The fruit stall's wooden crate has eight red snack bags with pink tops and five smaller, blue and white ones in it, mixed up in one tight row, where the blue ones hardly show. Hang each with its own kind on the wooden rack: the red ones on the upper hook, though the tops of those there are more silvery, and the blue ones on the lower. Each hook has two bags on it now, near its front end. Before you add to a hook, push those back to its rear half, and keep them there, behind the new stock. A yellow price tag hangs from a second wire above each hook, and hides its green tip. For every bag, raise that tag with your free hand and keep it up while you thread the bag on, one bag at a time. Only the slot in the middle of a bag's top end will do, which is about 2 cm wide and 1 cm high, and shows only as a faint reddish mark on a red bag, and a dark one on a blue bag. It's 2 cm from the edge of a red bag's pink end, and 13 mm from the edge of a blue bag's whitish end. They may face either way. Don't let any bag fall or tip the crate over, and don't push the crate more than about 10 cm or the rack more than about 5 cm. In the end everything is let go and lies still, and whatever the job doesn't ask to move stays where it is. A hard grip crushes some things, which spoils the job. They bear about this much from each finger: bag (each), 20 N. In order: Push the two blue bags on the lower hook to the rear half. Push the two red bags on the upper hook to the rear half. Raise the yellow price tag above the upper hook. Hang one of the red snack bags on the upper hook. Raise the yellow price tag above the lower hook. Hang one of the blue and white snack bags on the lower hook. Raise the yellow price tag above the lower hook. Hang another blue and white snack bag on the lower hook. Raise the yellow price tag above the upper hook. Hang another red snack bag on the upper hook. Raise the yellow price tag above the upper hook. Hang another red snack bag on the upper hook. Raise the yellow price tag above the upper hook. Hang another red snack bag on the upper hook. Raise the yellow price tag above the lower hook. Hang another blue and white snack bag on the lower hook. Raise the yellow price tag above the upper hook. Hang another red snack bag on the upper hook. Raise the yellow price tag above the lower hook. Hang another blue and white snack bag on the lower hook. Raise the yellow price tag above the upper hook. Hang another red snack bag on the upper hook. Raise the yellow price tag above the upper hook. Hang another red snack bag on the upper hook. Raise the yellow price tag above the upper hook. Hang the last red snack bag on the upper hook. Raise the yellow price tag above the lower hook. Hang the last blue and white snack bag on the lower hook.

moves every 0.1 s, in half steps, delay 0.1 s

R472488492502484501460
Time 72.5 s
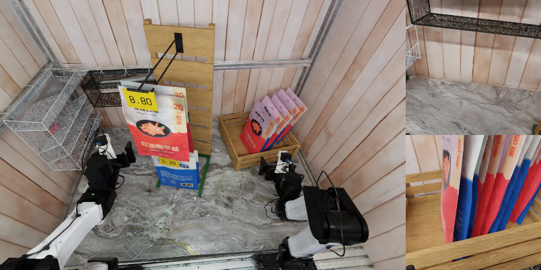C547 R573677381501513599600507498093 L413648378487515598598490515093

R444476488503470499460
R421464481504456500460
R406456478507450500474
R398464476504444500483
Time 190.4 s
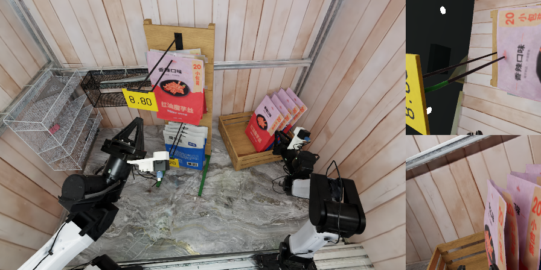C547 R577652398484486598592534520019 L457581346537446575511583554002

R514494523 L489478498507492497500
R514496523 L492480498505494499500
R513498522 L492480498505494499500
R513500524 L493480496505494499500
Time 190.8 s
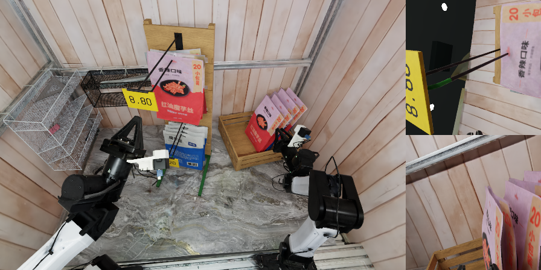C547 R578651400485484597592534520019 L457580346536445575511583555002

R512502519 L495484497505496499500
R511502513 L497490498
R509502508 L498496499
R509502508
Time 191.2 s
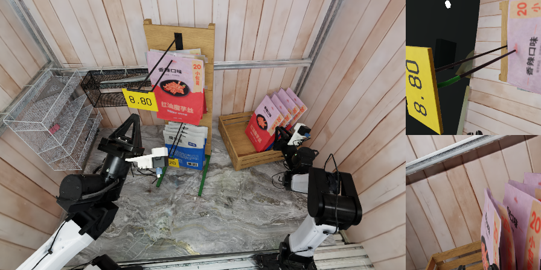C547 R578651402485483597592533520019 L456578346534443575510581557002

R509502508
R509502505
R505502503
hold
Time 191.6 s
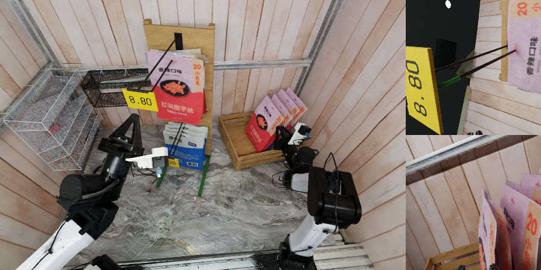C547 R579651403486483598592534519019 L456578346534443575510581558002

hold
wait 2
R501500505500500500507 L508482514
R503502511500500500507 L513466529
R504502516 L519454542
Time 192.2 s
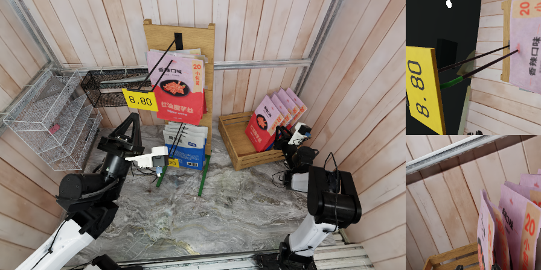C547 R580651404486483598592534519023 L456576346533442574511580558002

R505502519 L523462551
R505502519 L513480522493502503500
R504502521 L504492489493502503500
R504504521500500500500 L496498467492504505500
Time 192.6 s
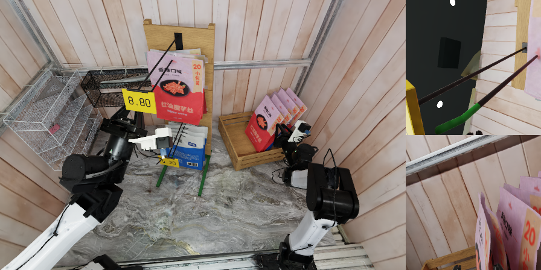C547 R581651407486483598592533519025 L459568351532441574510580559002

R504506521 L494496459491504507500
R504506521 L496500467488502512500
R504504521 L503504479484502516500
R496500511501498498500 L505512491480502521500
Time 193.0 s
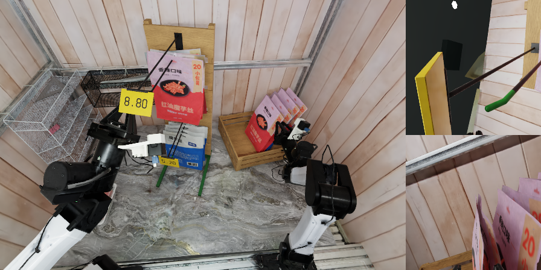C547 R581651410486482597592533519025 L456564344535441573511580559002

R486502503500496500500 L509516496477502523500
R478502498 L512522500476504525500
R473500498500494500500 L513522498476504528500
R472500509500494500495 L512522500476506528500
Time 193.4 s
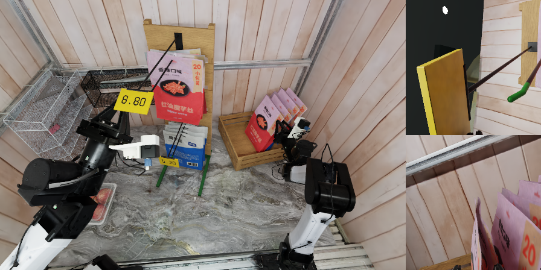C547 R581651412486481597593533519025 L456562341539449577505584553002

R468500518497496501495 L512522500478508529500
R470500531 L511522502479508527500
R472504539 L511524504479508527500
R474512543493500503500 L513524505479508527500
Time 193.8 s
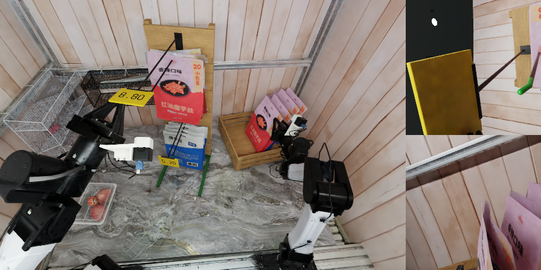C547 R578649415485480597592533521021 L455559339545458579498588548002

R474518543492502502500 L511522504480508525500
R473518542489502503500 L512524507481508524500
R475518538490502501500 L513528510481506524500
R479518532492500502500 L512530512485506521500
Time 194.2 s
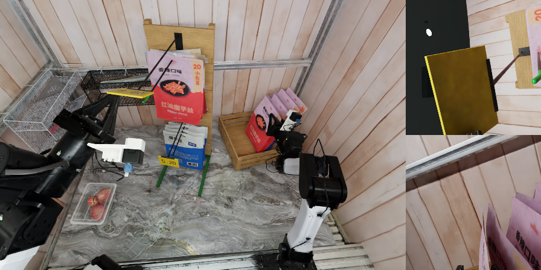C547 R576649421487480597592534519021 L454556336550465579492589545002

R484518519493500500500 L508524507488504521500
R487522511491498499500 L506520506490502517500
R485522505491498499500 L505514503491500515500
R484520504491496499500 L503512502492500516500
